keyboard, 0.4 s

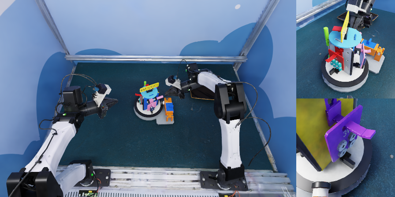R 107 763 557, -84 54 -4, -4 0 100, 0. L -152 625 415, 78 35 52, 56 -1 -83, 0. Camera 847, 0 82 57, 100 0 0

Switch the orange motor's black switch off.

-
